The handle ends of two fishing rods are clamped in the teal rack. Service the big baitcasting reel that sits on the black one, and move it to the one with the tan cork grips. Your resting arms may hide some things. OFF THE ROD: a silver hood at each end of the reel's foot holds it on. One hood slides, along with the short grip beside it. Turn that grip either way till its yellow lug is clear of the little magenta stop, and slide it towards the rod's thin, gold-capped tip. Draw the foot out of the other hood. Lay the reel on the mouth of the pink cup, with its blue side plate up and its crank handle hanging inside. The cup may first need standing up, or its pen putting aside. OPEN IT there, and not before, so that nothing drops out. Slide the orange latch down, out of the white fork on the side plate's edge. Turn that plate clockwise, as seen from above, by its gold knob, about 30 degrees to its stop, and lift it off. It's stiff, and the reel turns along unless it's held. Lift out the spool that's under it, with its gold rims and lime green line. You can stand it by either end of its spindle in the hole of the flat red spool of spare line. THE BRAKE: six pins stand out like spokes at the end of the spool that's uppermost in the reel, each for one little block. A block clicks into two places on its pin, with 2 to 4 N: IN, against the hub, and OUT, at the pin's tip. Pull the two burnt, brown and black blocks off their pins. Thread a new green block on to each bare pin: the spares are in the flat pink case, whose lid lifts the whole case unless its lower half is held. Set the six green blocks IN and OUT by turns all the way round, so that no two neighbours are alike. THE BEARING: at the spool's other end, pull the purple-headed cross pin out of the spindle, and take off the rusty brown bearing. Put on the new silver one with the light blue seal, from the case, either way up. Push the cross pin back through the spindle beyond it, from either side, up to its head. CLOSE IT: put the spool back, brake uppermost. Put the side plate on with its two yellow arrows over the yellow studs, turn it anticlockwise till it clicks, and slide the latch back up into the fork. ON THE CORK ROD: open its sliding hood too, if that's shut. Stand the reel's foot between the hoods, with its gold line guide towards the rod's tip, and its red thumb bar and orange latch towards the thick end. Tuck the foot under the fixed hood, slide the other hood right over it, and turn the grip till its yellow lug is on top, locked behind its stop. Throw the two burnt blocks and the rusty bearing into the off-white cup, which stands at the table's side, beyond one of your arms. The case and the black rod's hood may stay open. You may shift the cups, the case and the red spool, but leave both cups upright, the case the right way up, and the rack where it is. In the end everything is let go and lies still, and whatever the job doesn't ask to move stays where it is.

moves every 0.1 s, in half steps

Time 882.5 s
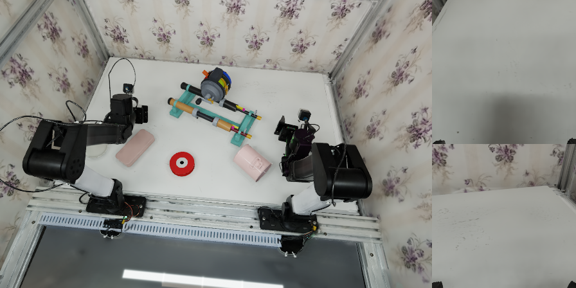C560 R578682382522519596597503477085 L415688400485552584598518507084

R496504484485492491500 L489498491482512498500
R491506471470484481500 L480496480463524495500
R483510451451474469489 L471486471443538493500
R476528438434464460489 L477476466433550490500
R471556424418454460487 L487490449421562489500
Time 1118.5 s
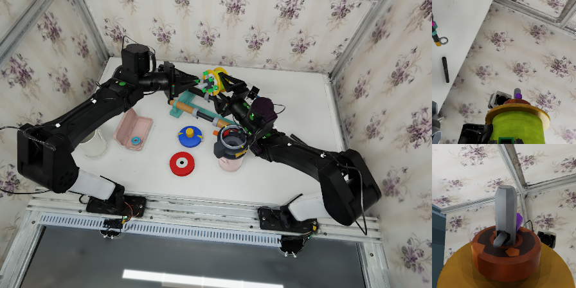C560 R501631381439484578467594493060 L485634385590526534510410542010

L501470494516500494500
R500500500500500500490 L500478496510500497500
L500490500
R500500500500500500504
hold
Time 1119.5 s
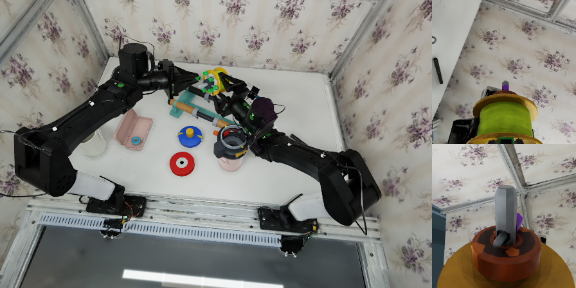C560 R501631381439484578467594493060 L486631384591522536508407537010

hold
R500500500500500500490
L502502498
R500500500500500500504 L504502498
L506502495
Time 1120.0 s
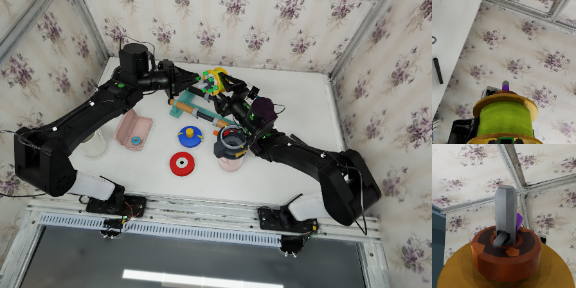C560 R501631381439484578467594493060 L486631384591522536508407537010

L505500493
R500500500500500500490 L507500493
L505498491
R500500500500500500504 L507498491
L507498489
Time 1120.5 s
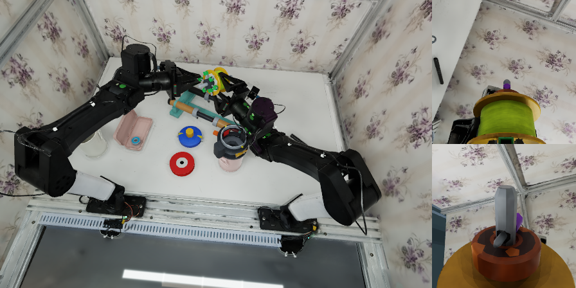C560 R501631381439484578467594493060 L488631383590523536509407536010

L505498489
R500500500500500500490 L503498490
L501498490
R498500500500500500504 L501498490
L501500490
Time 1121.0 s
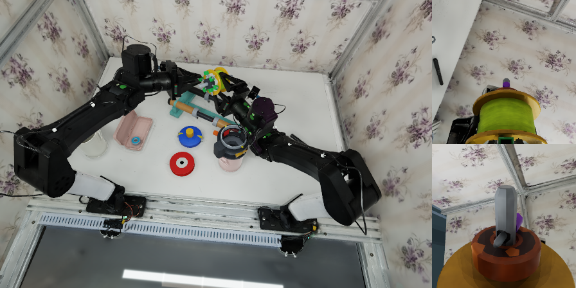C560 R501631381439484578467594493060 L488630383590522537509407536010

L501500492
R498500500500500500490 L501502494
L502502496
R500500500500500500504 L502502496
L502502496
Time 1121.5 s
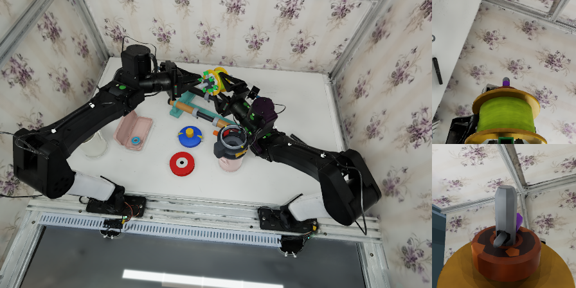C560 R501631381439484578467594493060 L488630383590522537508407536010

L502502496
R500500500500500500490 L502502496
hold
R500500500500500500504
hold
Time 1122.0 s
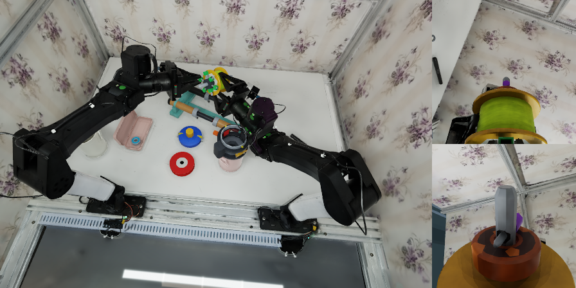C560 R501631381439484578467594493060 L488630382590522537508407537010

hold
R500500500500500500490
L505500493
R500500500500500500504 L509498489
L513496487
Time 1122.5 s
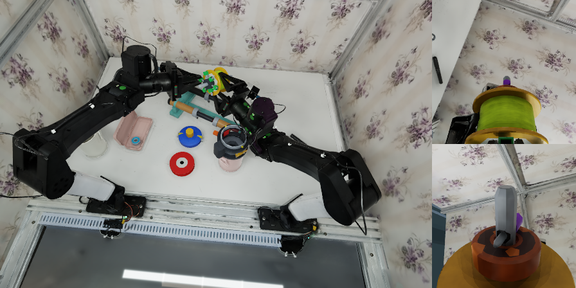C560 R501631381439484577467594493060 L489630382591522536508407536010

L515496485
R500500500500500500490 L513498489
L509498491
R500500500500500500504 L506498495
L506500495
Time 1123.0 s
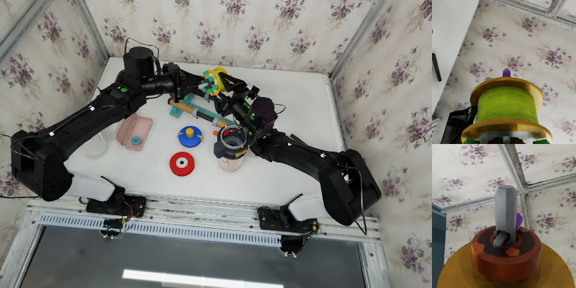C560 R501631381439484577467594493060 L491629380590522537508407536010

L506500495
R500502500500500500490 L506500495
L506500495
R500500500500500500504 L504500496
L504500496
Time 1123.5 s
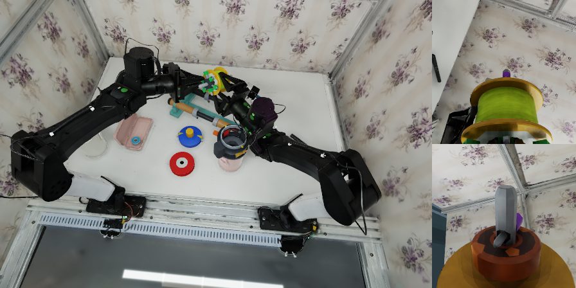C560 R501631381439484578467594493060 L491629380590522537508407536010

L504500496
R500502500500500500490 L504500496
L504500496
R500500500500500500504 L504500496
L504500496
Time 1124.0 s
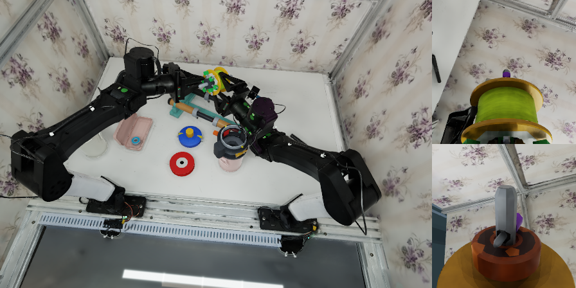C560 R501631381439484578467594494060 L491629380590522537508407536010

L500502500
R500500500500500500490 L494502505
L494502503500502498512
R500500500500500500504 L496502502500502498512
L494502505500500500508
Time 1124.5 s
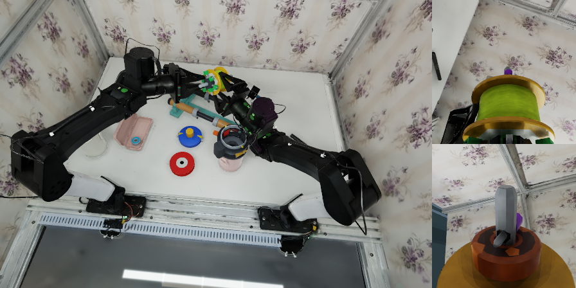C560 R501631381439484578467594494060 L491629379591522536508407537020

L495502509
R500502500498500498490 L493502509
L493502509
R500502500498500498504 L495502509
L495502507
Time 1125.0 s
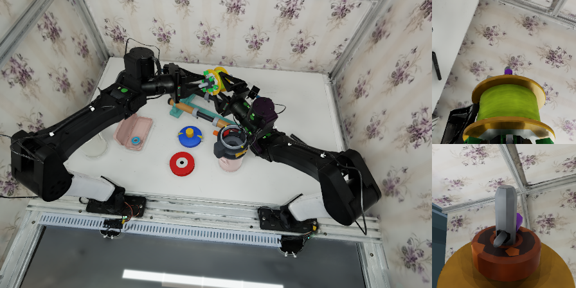C560 R501631381439484578467594494060 L491629379591522536508407537021

L476498500
R500502500498500498490 L457492492
L446488485487504507500
R500494500502500502504 L438484484473506517500
R502492500523494484500 L443484489453514529500
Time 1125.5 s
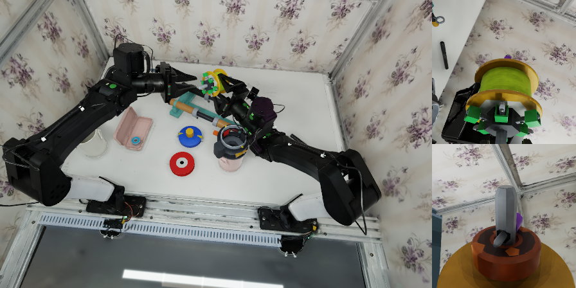C560 R501633381438487578469595492060 L484626377592527530512411544021

R504492502543488466500 L447492489437520536500
R502496500565480444490 L454518486432520541500
R500502500580474428490 L455546474430520541500
R491504491589468419504 L464552463445512531500
R484500483594462415500 L472540464464506522500
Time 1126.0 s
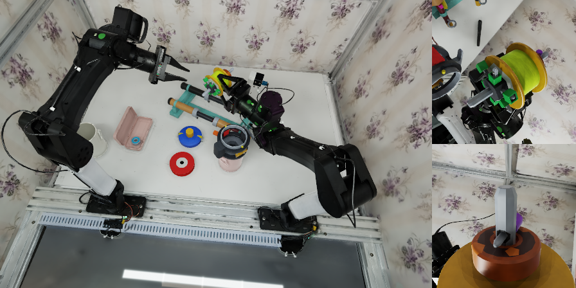C560 R503633383425487565503597524060 L479624377588548506532432566021

R484502479596460412500 L477528472479502514500
R484512479594460411500 L483514488491500509500
R486530483590462409500 L486508499497498506500
R489544487588464407500 L488506505501496506500
R493556489584464408500 L491504507501496506500
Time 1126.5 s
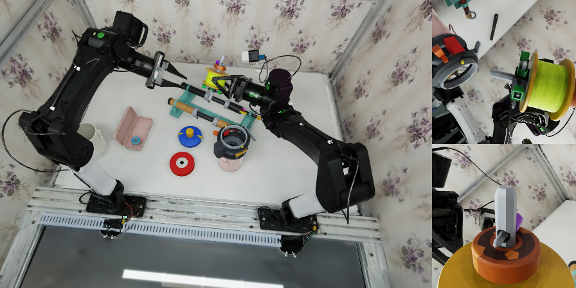C560 R501629382409499542535554576060 L477626373586550501535438570021

R497562490581466406500 L493504509501496506500
R499568490579466406500 L495504509500496504500
R501572488577466404500 L497508508
R503578488573466405500 L499508506
R509580489571468405500 L500508504
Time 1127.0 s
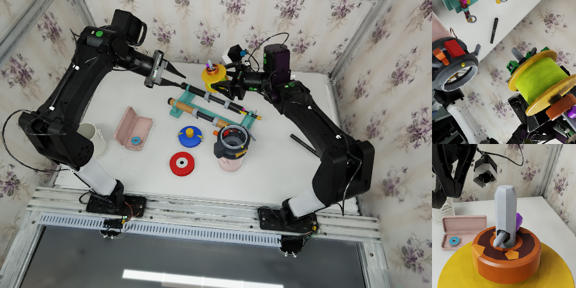C560 R500630383410528535531484594060 L476626374585552503536438570021

R507578485560472416500 L519508514
R509572487549476427500 L538508524500502500500
R511562491529484449500 L551510531
R512550495513490469500 L559506533
R508540497502496482500 L552502523
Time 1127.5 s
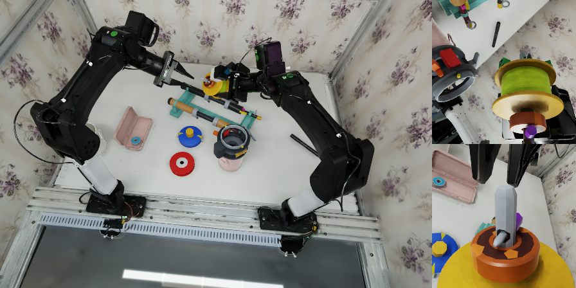C560 R501636381420547536509450586060 L482630378584554500538440571021

R504532498497498490500 L546500516506498495500
R502526496493498495500 L531494509506496495500
R500524496492498497500 L519496506
R498522496492498497500 L511498505
R498518496492498499500 L508496501
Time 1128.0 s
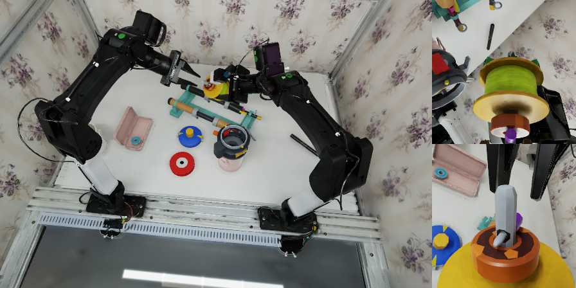C560 R502639381421550535507451587060 L486630380585553503536438570021

R498510496 L508496499
R498502496 L508496497
L506496495
L504496496
L502496496
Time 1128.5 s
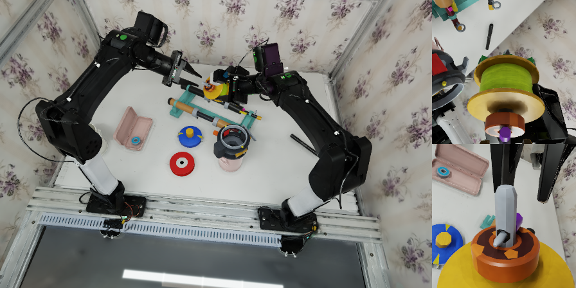C560 R502640381421551535507452587060 L487631381585553503536439570021

L500494496
L500494496
L498492496
L498494496
L498496498
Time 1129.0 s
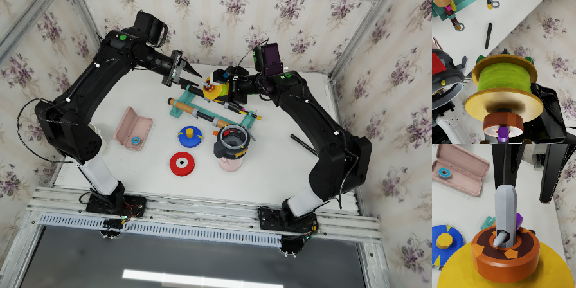C560 R501640381421551534507452587060 L487630380585552503535438570021

hold
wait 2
L506502497
L512506495502500500500
L516508494
L518508496
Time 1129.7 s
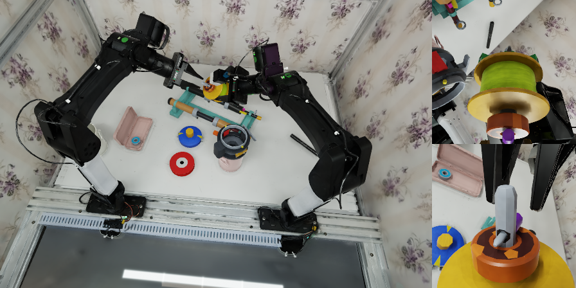C560 R501640381421551534507452587060 L489631379585552503536438570021

L518504500506498497500
L518506502506498497500
L512504503
L509498505
L503498508
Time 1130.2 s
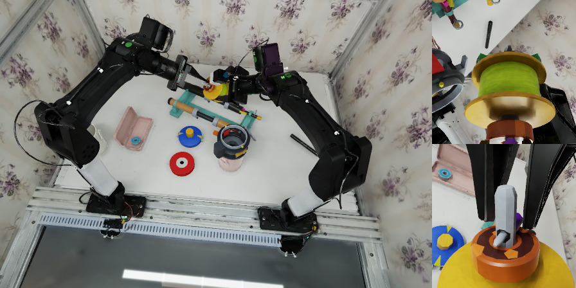C560 R501640381421551534507452587060 L491632378586552503536436569021

L503498506
L502500504
hold
hold
hold
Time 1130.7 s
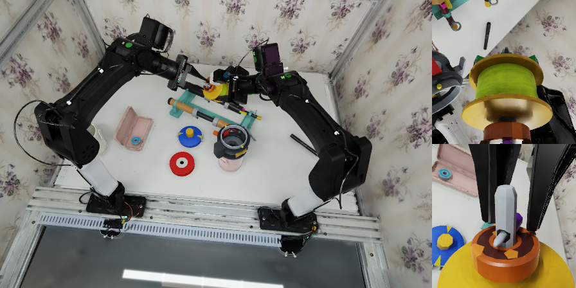C560 R501640381421551534507452587060 L491632379586551504535436568021

hold
L500498500500500500495
L500500500500500500495
L500500500500500500494
L500500500500500500494
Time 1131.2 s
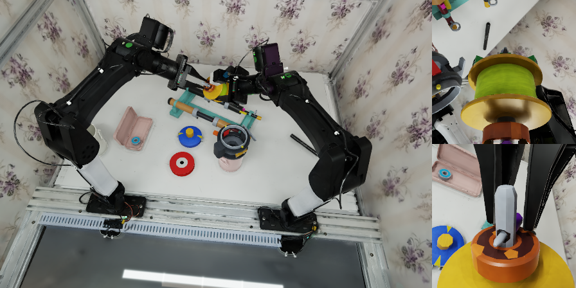C560 R501640381421551534507452587060 L491632379586551505535436568014

L500500500500500500495
L500500500500500500495
L500500500500500500495
L500500500500500500495
L500500500500500500495
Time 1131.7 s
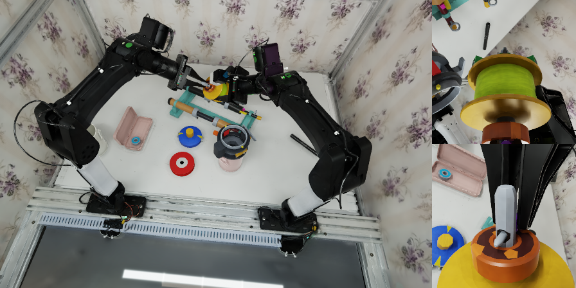C560 R501640381421551534507452588060 L491632379586551505535436568007

L500500500500500500495
L500500500500500500495
L500500500500500500507
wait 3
L492502505
L487504511
L483504514
L481508516
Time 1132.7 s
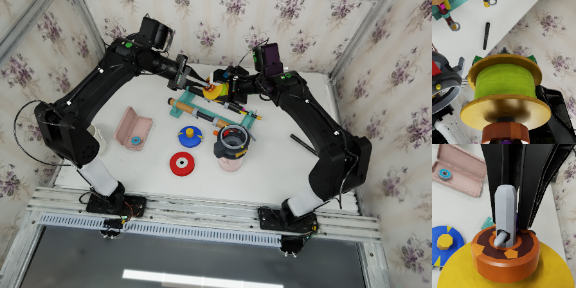C560 R501639381421551534507452587060 L491632379586551505535435568008

L478508520
R504502502 L476510522
R504502502 L480512520
R504504502 L484510518
R504504502 L491510513
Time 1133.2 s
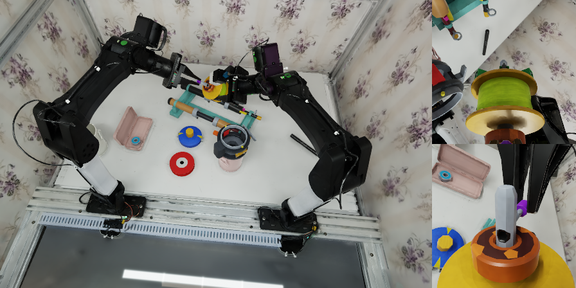C560 R501639381420550533506452587060 L487633382585552507534435568008

R504504502 L497508510
R504502502 L499504506
L499504506
L499504506
L499504508
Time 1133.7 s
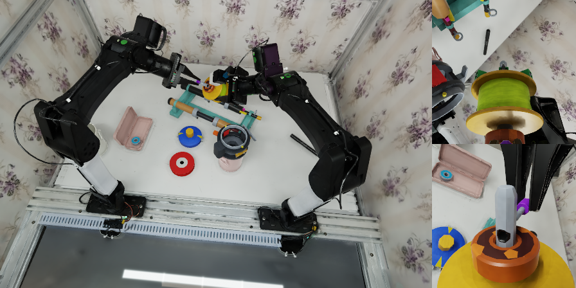C560 R501640381420551533506452588060 L487633383586551506535435568008

L501504506
hold
hold
hold
hold
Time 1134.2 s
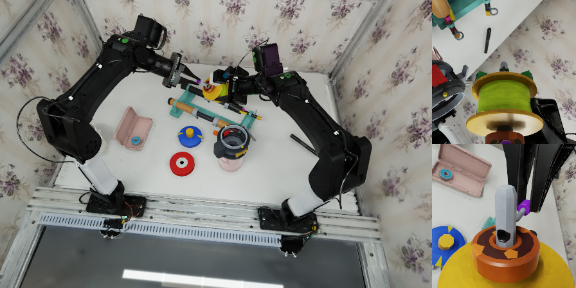C560 R501640381421551533506452588060 L487634383586551504535436568008

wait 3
L478498500498498502500
L456498498
L454522460493494511500
L462548421490492517500
L469570382484490524500
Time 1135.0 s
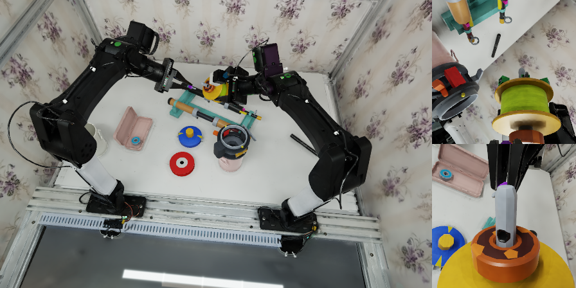C560 R501640381421551533506452588060 L480639378583556504536441572008

L468572374487488527500
L459578389487482529500
L451592406485478534500
L440604419483474536500
L435610428482474538500
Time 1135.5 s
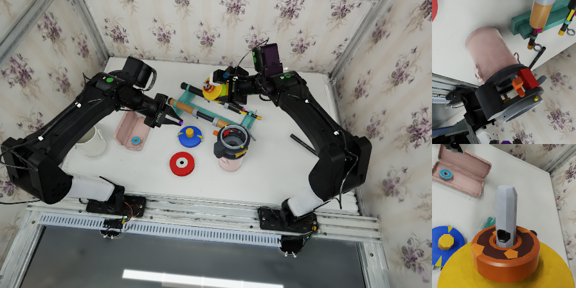C560 R501640381421551533506452588060 L472654354572570503540456580008

L426612437480472538500
L420612441480472540500
L423600451481476536500
L430588458483480534500
L429584469483480532500
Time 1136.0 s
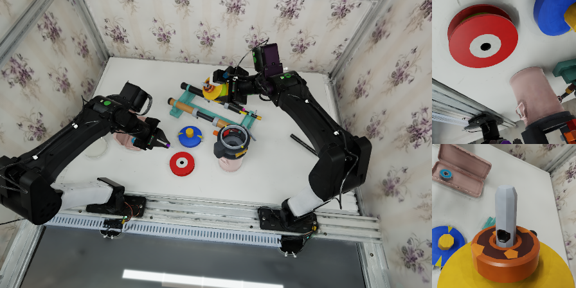C560 R501640381421551533506452588060 L460672344557582502537472589008

L423590469481480534500
R500498500502500500490 L405602475479478536500
L392610480478478540500
R500500500502500500504 L387610491478482540500
L387608497478486540500
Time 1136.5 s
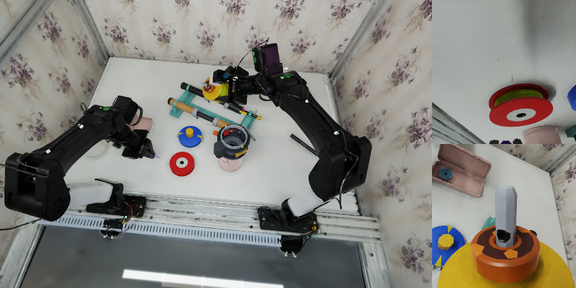C560 R501640381421551534506452588060 L443689343541591497525492596008

L413596496485494532500
R500498500500500500490 L437588494492500525500
L463572491498504518500
R500498500500500500504 L477564492499504512500
L483550494499502510500
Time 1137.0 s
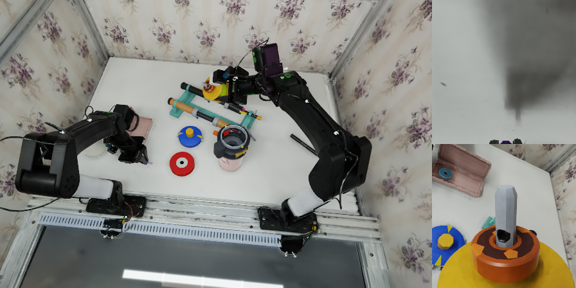C560 R501640381421551534506452587060 L435703344533594493524499597008

L485540491499500508500
R500498500500500500490 L487532489499500508500
L487530485499500508500
R500498500500500500504 L486526481497500508500
L486520479495500509500
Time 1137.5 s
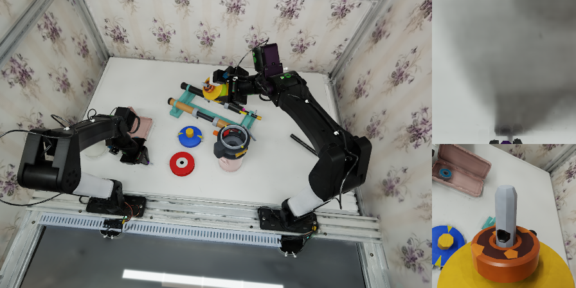C560 R501640381421551534506452587060 L435706345533594495524497597008

L488516479495500509500
R500498500500500500490 L488516479493500509500
L488516477493500509500
R500498500500500500504 L488516477493500509500
L490512479495500507500
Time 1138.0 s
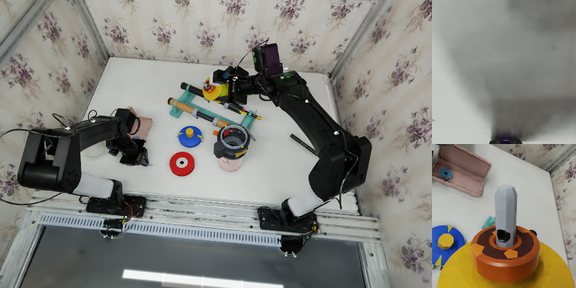C560 R501640381421551534506452588060 L434708344531595494524498597008

L493506487496498504500
L493506487496498504500
R500498500502500500490 L493506487
L493506489494498505500
R500498502500500500504 L493506489494498505500
